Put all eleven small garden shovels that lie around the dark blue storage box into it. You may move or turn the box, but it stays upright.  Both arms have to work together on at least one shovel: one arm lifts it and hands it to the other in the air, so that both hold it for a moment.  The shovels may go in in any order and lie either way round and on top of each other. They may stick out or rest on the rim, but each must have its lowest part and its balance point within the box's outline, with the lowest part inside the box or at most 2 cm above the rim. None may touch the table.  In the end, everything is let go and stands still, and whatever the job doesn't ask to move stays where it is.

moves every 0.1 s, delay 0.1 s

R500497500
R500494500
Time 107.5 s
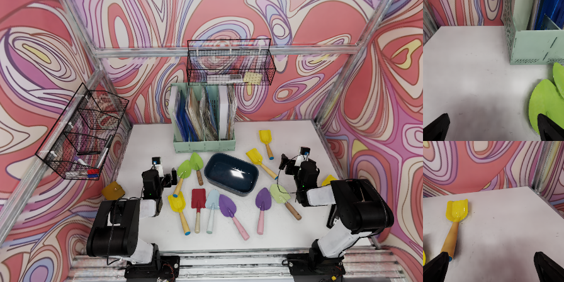C551 R597696386511529595599503487097 L439701372494545589600501506096

R497487496497500500500
R494478492495501501500
R485474482490501501486
R478480473485502502486
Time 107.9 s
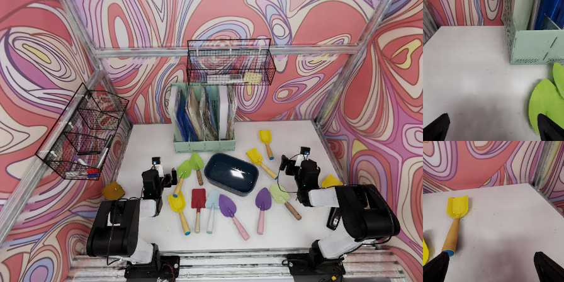C551 R595693384511533594599502488094 L439701372494545589600501506096

R483495474483503502492
R486509468480505502486
R486516464478506501486
R481512459479506502492
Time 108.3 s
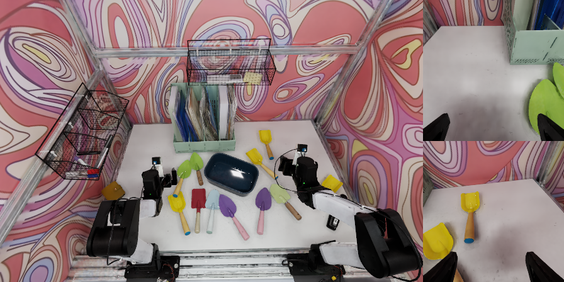C551 R588688377509545589599502489074 L439701372494545589600501506096

R480504459481506502485
R483501458482508502486
R484503458481508501492
R485504456481509501486
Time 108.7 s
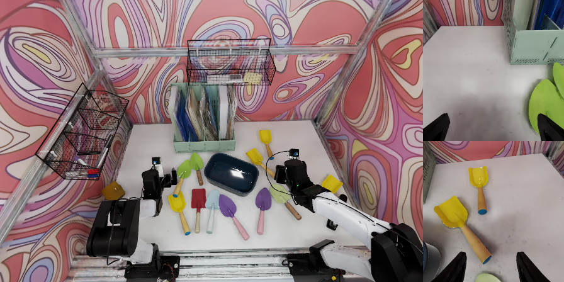C551 R578689365508560579599502489057 L439701372494545589600501506096

R486503455481509501486
R487502455482509501492
R487500455482509501500
R487500455482509501500
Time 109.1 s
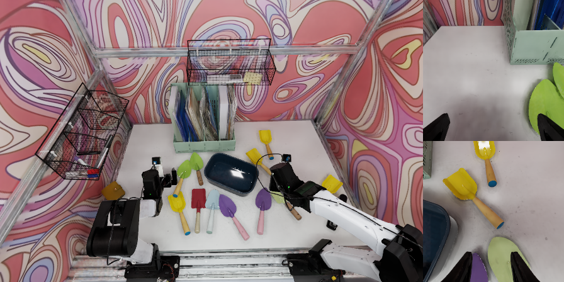C551 R569690353508574567599501487043 L439701372494545589600501506096

R487501456482509500500
R487504455481509500500
R487506454481509500500
R486505454481509500500
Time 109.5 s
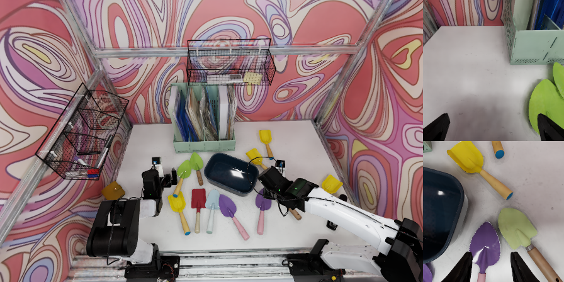C551 R561690341508584553599501484043 L439701372494545589600501506096

R485507455481509501500
R486507458482508501500
R489508462483508501500
R493506469486507500500
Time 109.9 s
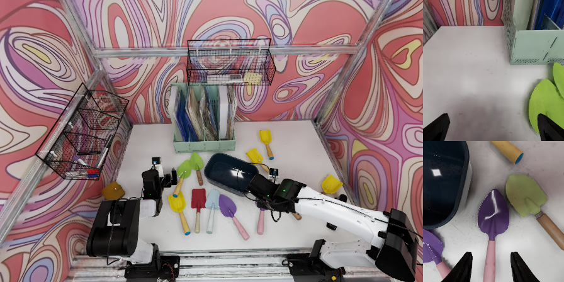C551 R554692329508592538598500480043 L439701372494545589600501506096

R495506475488506500500
R497506480489505500500
R498506483490504500500
R499504487493503499500
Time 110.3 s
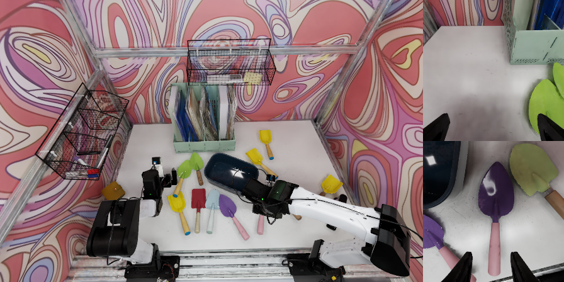C551 R551695322507596527597499476043 L439701372494545589600501506096

R501504491495502498500
R503504494497502498500
R504506496498502498500
R505508497
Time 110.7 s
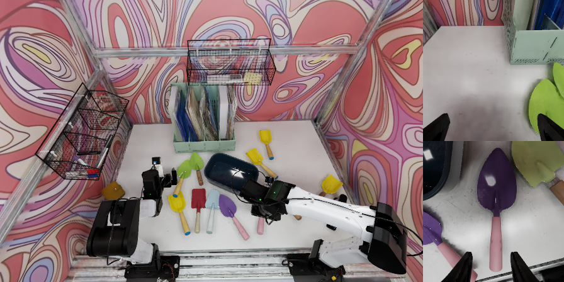C551 R549697320507597522597499475043 L439701372494545589600501506096

R506511497499501497500
R507509497499501497500
R506506497499501497500
R506503498499501497500
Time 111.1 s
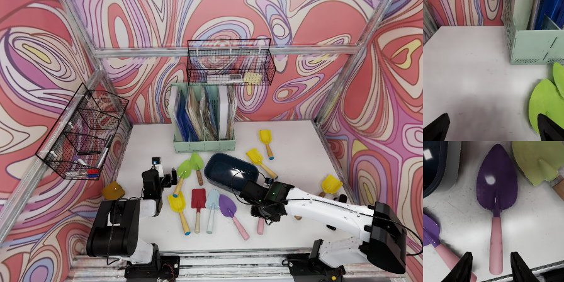C551 R549698320507597522597499475043 L439701372494545589600501506096

R506503497499501497500
R507503497498501497500
R507503497498501497500
R507503497498501497500
R505502497499501497500
R505501497
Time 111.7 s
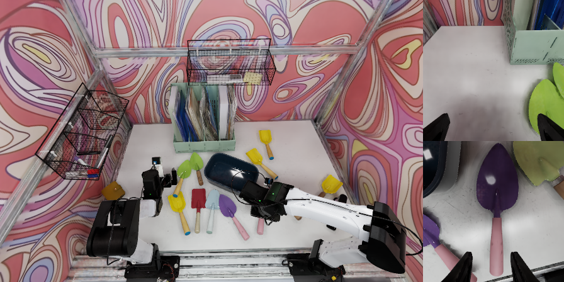C551 R549699320507597522597499475043 L439701372494545589600501506096

R504501498
R503500499
R502500500
hold
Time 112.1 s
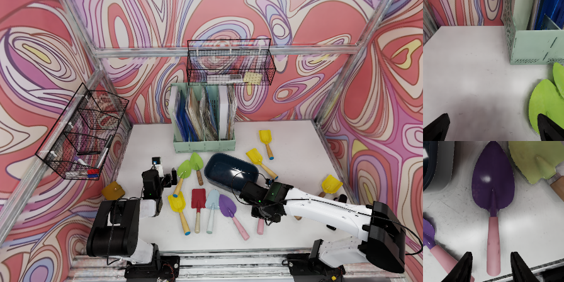C551 R550699319509597521596497474043 L439701372494545589600501506096

hold
hold
R499506502 L501499500497499498500
R498513502 L502499499495499496500
R498527503 L505496499490498491484
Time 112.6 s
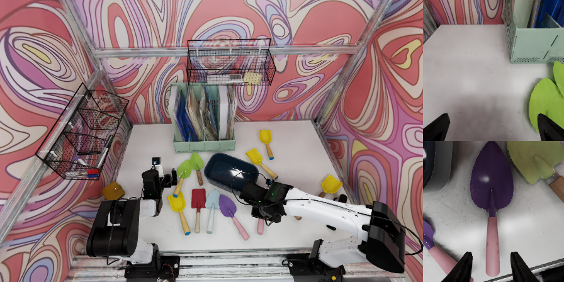C551 R551700319510597521596496474043 L439702371494547588600501506096

R495537505501499501500 L507491500488497487484
R493531507502499503500 L507492499489498488490
R491528509503498504500 L512496494485498486482
R489526511504498506500 L516501489480499483483
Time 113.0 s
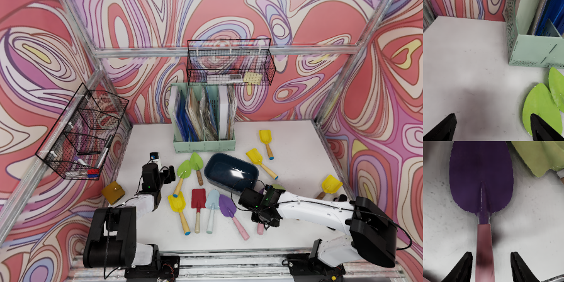C551 R553711318514597518596492474043 L439699373496554584599492510076

R491523511504498505500 L521497489478500481474
R492518510503498504500 L525492488479500479483
R490507510503498504465 L527493485478501479474
R500500500500500500500 L500500500500500500500
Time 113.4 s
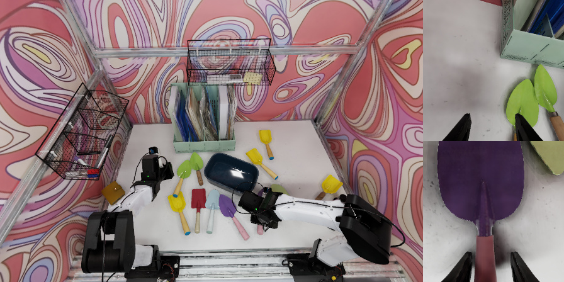C551 R553717319513597519596493474035 L444696372505567574597478513044

R500500500500500500517 L500500500500500500508
R501500499500500500522 L498502500502500502516
R499499500500500501517 L501495503501500500510
R494500501 L500494504
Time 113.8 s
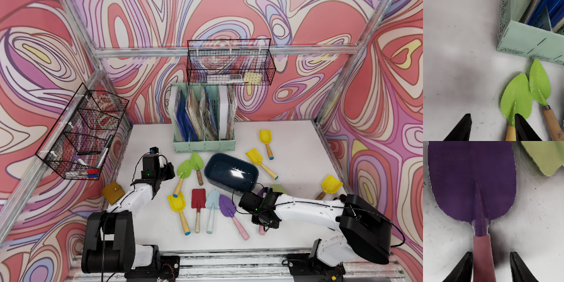C551 R555716318516597519596490474042 L445697371508569572596475513046

R494500501500500503500 L499494504
R491499501501498505500 L501493503499500498500
R488498500502496507500 L503493503497500495500
R486499500502495509500 L507492500492501490495
R486500499502494509500 L512494495486502485500
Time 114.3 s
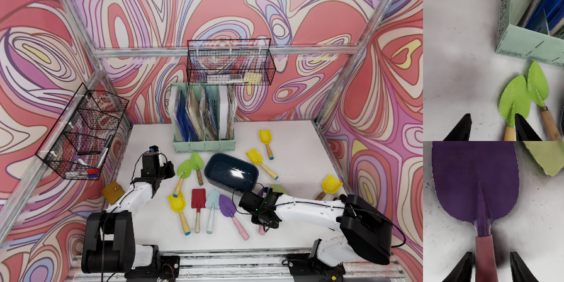C551 R554716319513597520596492474042 L446695372509569572596474513046

R487499500501494507466 L518495490482503481493
R490499500501495505466 L523496485480504479500
R493498500500496503482 L528497480479505478493
R496498500500497502488 L531497477478506478495
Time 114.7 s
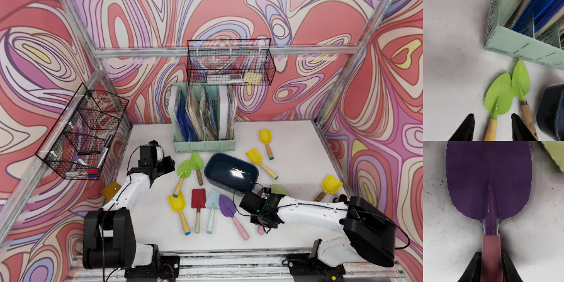C551 R551717319508597522597498476021 L450690372522574563591461515038

R496492500500497502488 L532495477478507477493
R496485500500497502488 L532493477479508477495
R496471500500497502490 L528497480482507480500
R495456501500497502490 L524501482485506483500
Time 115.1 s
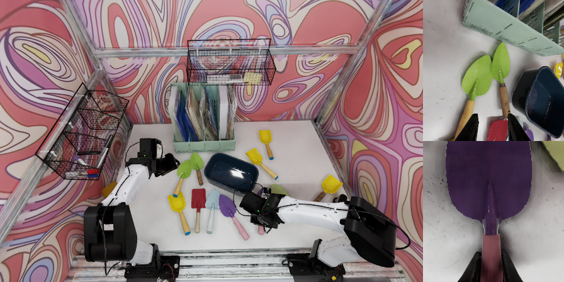C551 R552716319508597521597498477021 L458687369540577549583446517031

R495458502501497502490 L517503486489504488500
R498456500 L515507492492503492500
R504457497 L515510497495502494500
R504462497 L513510499497501496500
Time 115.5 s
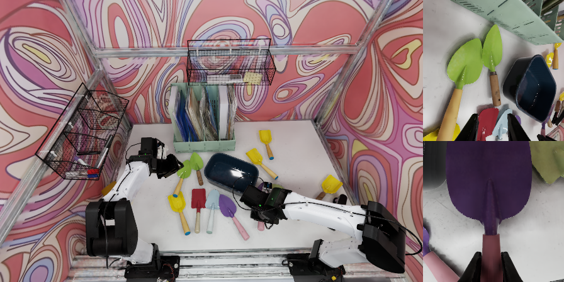C551 R550705320505597523597500477021 L462689366549577541577440520031

R502457500499495499490 L510507500498501497500
R503455502499492498490 L507505499499501497500
R502462502499492498490 L505505498498501498500
R499469509500487497490 L505505497498501498500
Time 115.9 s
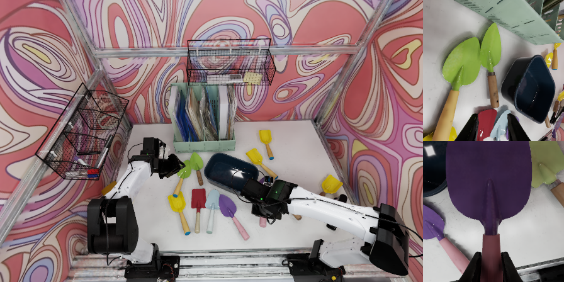C551 R549693320505597523598500480021 L464690367550576540577439520031

R499477515499481494490 L505505496498501498500
R494483525499477493490 L505505496498501498500
R489489533500474493490 L504505497498501498500
R487493535501472493490 L503504497
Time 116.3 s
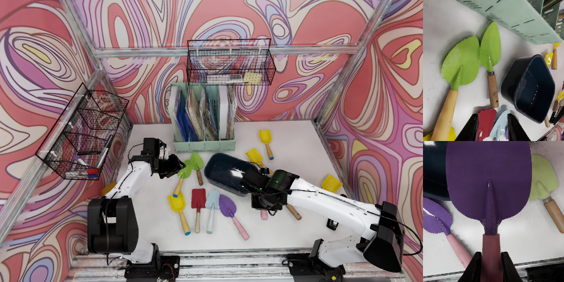C551 R548687326506597522600495494021 L464690366551576540576439520031

R485494537502470493490 L502502499
R482492540504470495490
R480491542505470495490
R481491543506470495490
